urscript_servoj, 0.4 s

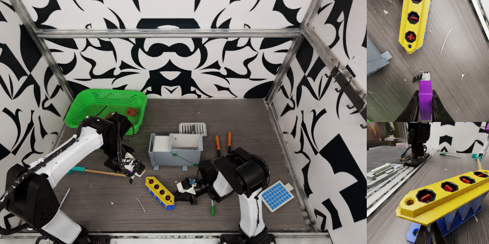R joints 30 116 25 50 -75 -40, 161 -24 34, -31 94 -17, 95 31 1, 4. L joints -24 94 79 -76 15 99, 238 146 137, -15 -22 -96, -84 54 0, 14. Camera -108 -57 884, 62 -1 -79, -1 -100 1
servoj([0.5158, 2.0236, 0.4383, 0.8805, -1.3040, -0.7014]) # right
rq_move(245) # right
servoj([-0.4245, 1.6425, 1.3819, -1.3228, 0.2624, 1.7265]) # left
rq_move(216) # left

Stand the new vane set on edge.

rq_move(255) # right
servoj([-0.1447, 1.5280, 1.1272, -1.1848, 0.5578, 1.7679]) # left
rq_move(255) # left
